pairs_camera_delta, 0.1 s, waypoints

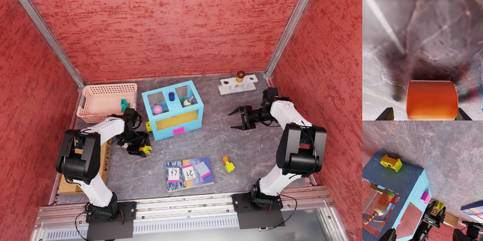R 236 2 887, -72 18 67, 15 98 -10, 52. L -171 143 934, 39 57 72, 24 -82 52, 55. Camera 887, -2 -53 -85

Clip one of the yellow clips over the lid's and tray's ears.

R: position x=+0 y=+1 z=+1 rotation rx=+0.0 ry=-0.1 rz=+0.0 grip=+1 | L: position x=+3 y=-2 z=+2 rotation rx=+1.4 ry=+0.6 rz=+0.2 grip=+1
